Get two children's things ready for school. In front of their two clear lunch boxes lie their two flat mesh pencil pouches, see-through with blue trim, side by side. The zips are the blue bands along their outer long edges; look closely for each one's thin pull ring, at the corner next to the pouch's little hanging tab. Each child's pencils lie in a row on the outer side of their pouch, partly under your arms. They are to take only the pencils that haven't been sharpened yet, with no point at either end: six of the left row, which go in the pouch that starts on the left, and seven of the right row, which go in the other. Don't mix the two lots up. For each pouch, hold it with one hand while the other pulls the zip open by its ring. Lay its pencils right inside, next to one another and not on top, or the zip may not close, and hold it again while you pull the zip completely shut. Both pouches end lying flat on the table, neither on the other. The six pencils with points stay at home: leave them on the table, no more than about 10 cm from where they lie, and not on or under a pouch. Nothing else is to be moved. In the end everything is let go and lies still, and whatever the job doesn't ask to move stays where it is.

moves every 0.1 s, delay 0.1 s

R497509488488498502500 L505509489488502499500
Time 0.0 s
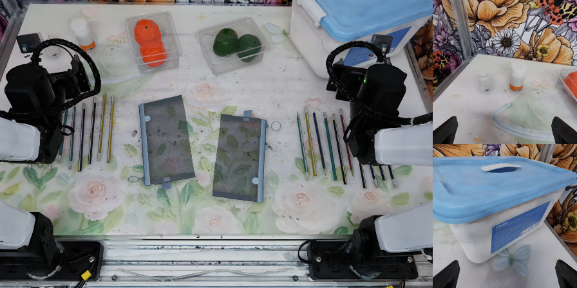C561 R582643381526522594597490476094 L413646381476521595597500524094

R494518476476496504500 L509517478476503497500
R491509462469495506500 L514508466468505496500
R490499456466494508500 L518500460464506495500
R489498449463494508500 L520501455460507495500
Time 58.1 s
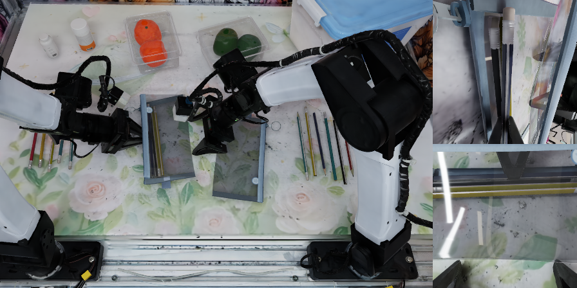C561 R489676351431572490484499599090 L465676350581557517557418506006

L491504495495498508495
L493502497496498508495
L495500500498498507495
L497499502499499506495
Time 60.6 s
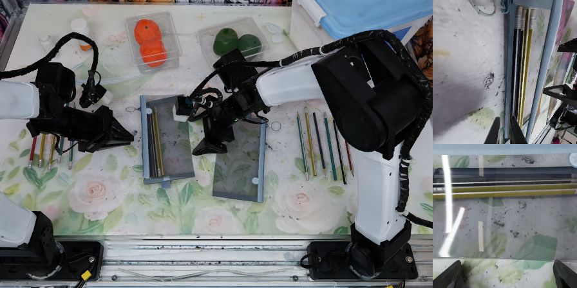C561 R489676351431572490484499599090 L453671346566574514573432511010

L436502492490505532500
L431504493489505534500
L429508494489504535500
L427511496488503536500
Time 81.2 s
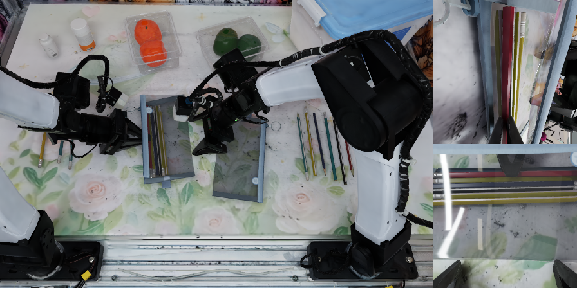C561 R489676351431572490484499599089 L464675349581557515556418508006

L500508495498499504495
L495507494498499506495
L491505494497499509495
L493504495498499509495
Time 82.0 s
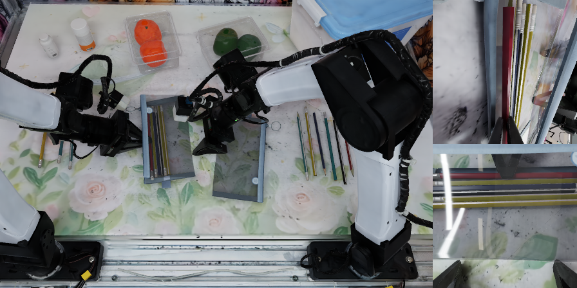C561 R490677351431572490484499599089 L465676348578561514560420511006

L497499504503500504495
L497499504503500504495
L497499504503500504495
L498498504503500503495
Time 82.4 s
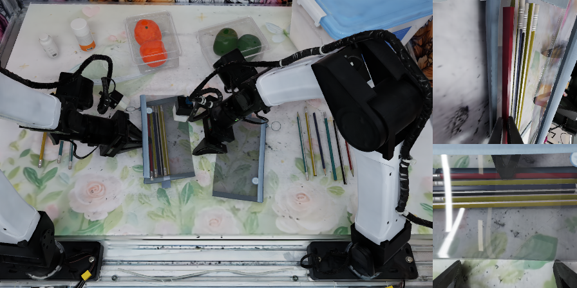C561 R490676351431572490484499599089 L464676348577562514561421511006

L499498503502500502495
L499499502
hold
hold
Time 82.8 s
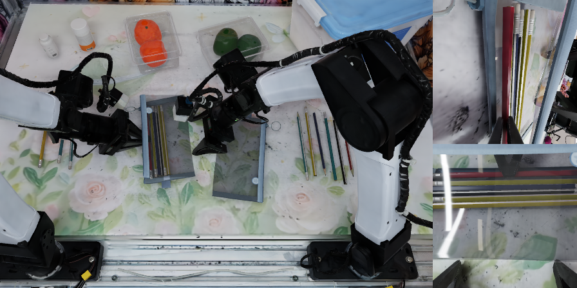C561 R489676351431572490484499599089 L464676348576563515563423509006

hold
hold
L499501500499500501514
L498502499499500502506
L495502495497500504500
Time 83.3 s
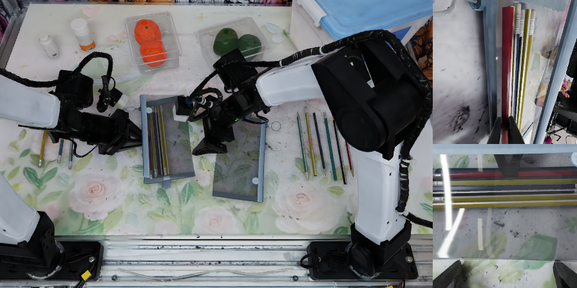C561 R489676351431572490484499599089 L464676348576563515563423509010

L492504491496501506500
L484499486495501507500
L476495481494502507500
R503497498499499499500 L465490482493500511500
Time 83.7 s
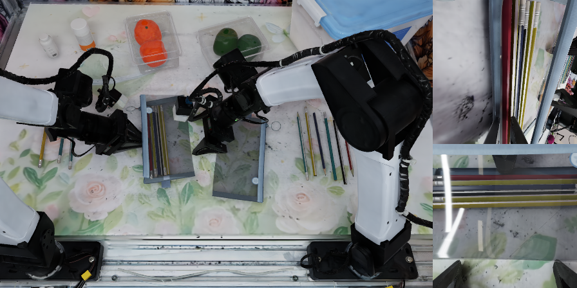C561 R489676351431572490485499599089 L462675347573567513566426510011

R506494497498498498500 L457487483492498516500
R506486498498499498500 L464491500490497526500
R505478501498501498500 L471496514487496536500
R499473501500501500500 L478501525486497542500
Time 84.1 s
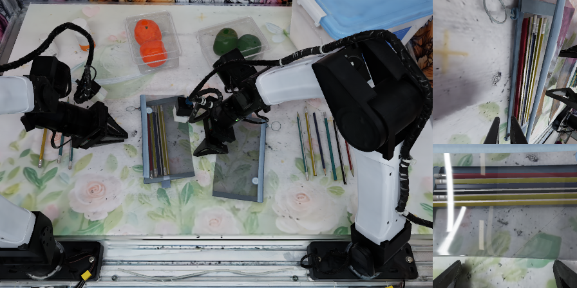C561 R490676350432573488483501599089 L451669348560579513578439513011

R493470501 L479507527485496545500
R492474507502500502500 L478515526484495546500
R493480512502500502500 L477517526484495546500
R497486510 L485517525488496535500
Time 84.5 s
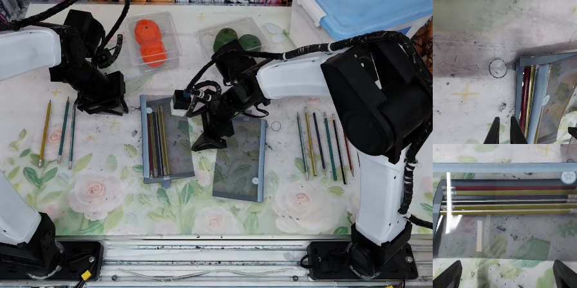C561 R489670352432572489483500599089 L450666363525597508596474513011

R500492506 L493516523492497525500
R502498501 L492514508493497516500
R502498501 L491512498494496510500
R502498501 L490511491494496507500
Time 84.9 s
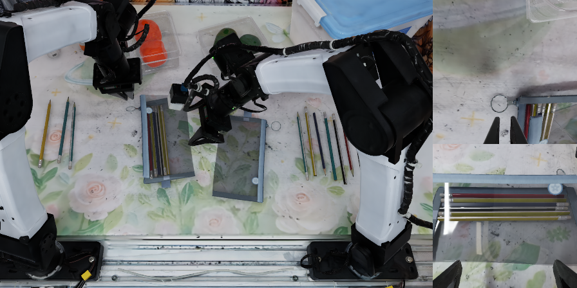C561 R487668353431571489483498599089 L450668373504600505599496513011

R502498501 L492511492495496505500
R501498502 L493510493495497504500
R501498502 L494510494496497503500
R501498502 L495510494496497503500
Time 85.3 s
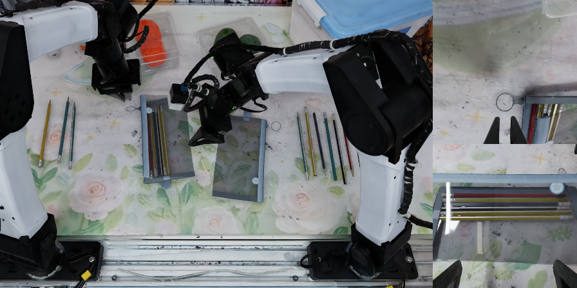C561 R488668353431572489483499599089 L449668372501600504599499514011

L497508496497498502500
L498505497
L499503498
hold
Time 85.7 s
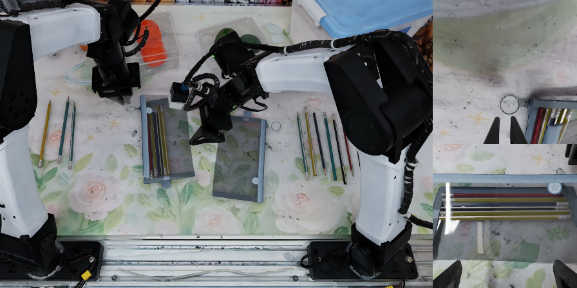C561 R488668353431572489483499599089 L448670371499600501599501516011

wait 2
R484502504501501500500 L499503502501501500505
R468503508502503500500 L497505504502501499505
R470511508502502501500 L498510504
R479521502502500501500 L499515504
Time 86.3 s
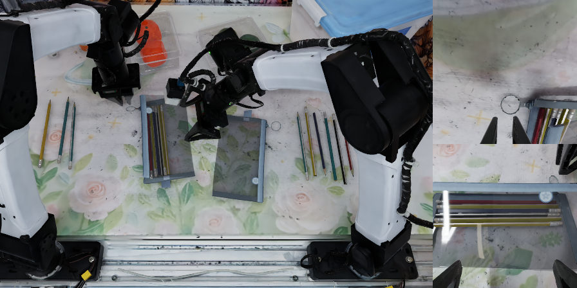C561 R483666355430570490483497599089 L448671371498600501599502516015

R495530500 L499515504
R501531501 L499515503
R506533499498502497500 L499511503501501499500
R509533497497502496500 L499509504
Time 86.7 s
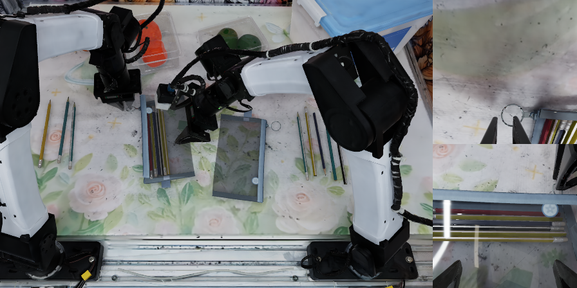C561 R480671355429569490482496598089 L448675370498600500599502516015

R509527497497502496500 L499507503501501500500
R509523497497502496500 L499507501500501500500
R508521497497502495500 L499505500
R508521497498502495500 L499504500
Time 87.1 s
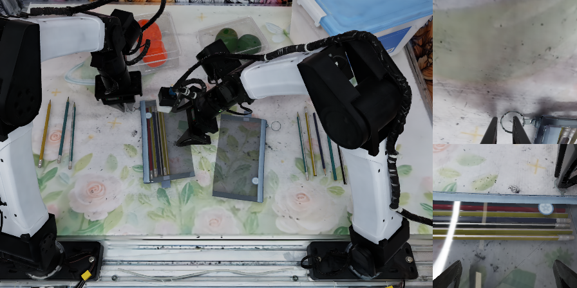C561 R480673355428569489482496598089 L448677371498600500599502516015

R508521497498502495500 L499503501
R508521497498503495500 L499503501
R508520497498502495500 L499503501
R508517497498502495500 L499503501
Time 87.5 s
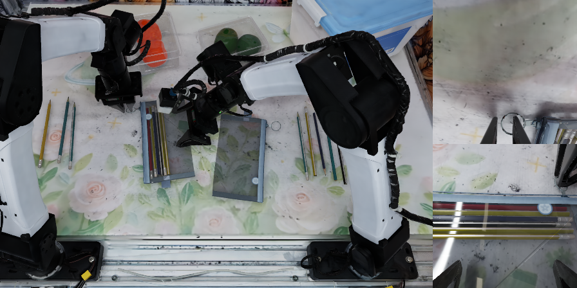C561 R480674355428568490482496598089 L448677370498600500599502516015

R507516496498502495500 L499502501
R507515496498501495500
R507514496499501495500
R507514496499501494500
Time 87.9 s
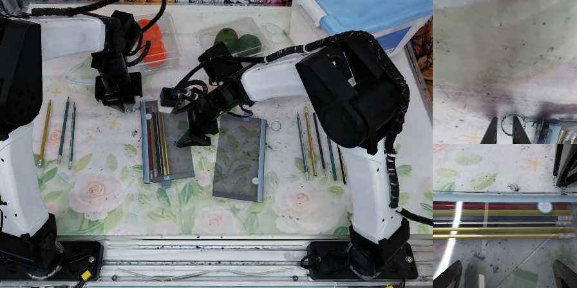C561 R480675355427568489483497599089 L448678370498600500599502516015

R507514496499501494500
R507514496499501494500
R507514496499501494500
R507514496499501494500
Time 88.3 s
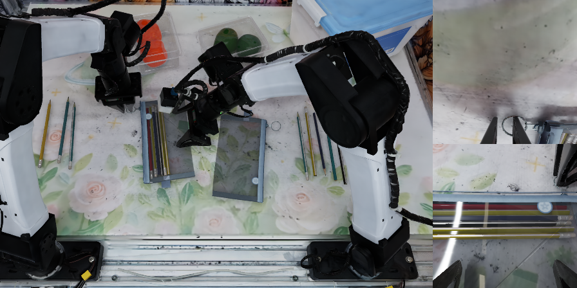C561 R480675355427568489483498599089 L448678371498600500599502515015

R507514496499501494500
R507514496499500494500
R507514496499500494500
R507514496499500494500 L499500499499500500484
R507514496499500494500 L498500498499500500484
R507514496499500494500 L499496499499500500494
R507514496499500494500 L499492501500499500495
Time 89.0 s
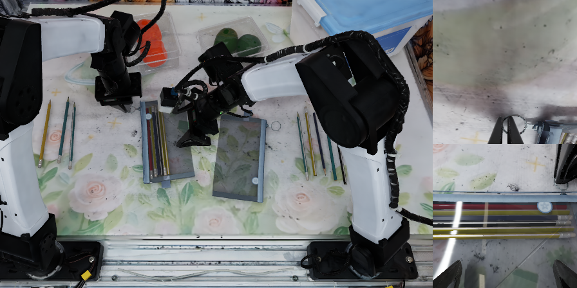C561 R480675355427568489483498599089 L448678371498600500599502515006

R507514497500500494500 L502491497502499499495
R507514497500500494500 L505491492503498499495
R507514496499500494500 L508492478503498499495
R507514496499500494500 L509493464503497499495
R507514496499500494500 L509493462
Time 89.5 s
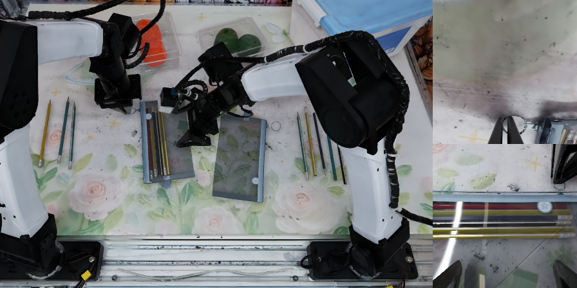C561 R480675355427568489483498599089 L448678368499600503599501516006

R507514497500501494500 L509494460
R507514496500501494500 L508494460500497499495
R507514496499500494500 L509494455500497499495
R507514496499500494500 L507494466
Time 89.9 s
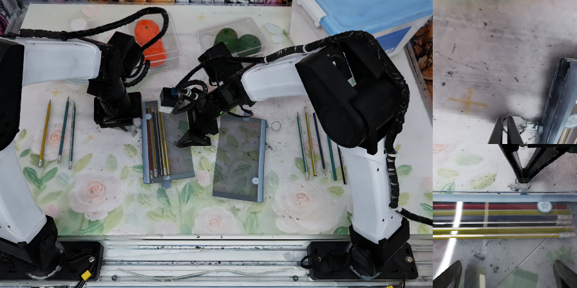C561 R480675355427568489484498599089 L450678355499600503599500517006

R507514496500500494500 L506494466499497500495
R507514497500500494500 L506494463499497500495
R507514496500500494500 L507494454499497500495
R507514496499500494500 L506494464
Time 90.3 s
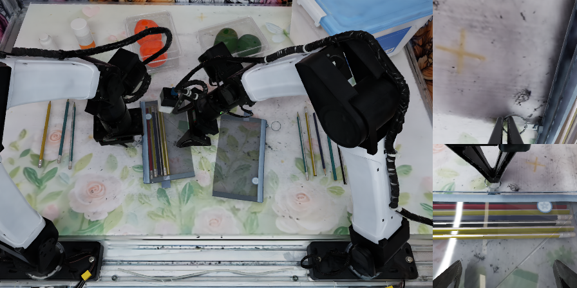C561 R480675355427567489484498599089 L452678344499600503598500517006

R507514496500500494500 L505494467498497500495
R507514496500500494500 L504494470498497500495
R507515496500500494500 L504494467
R507515497500501493500 L503494469
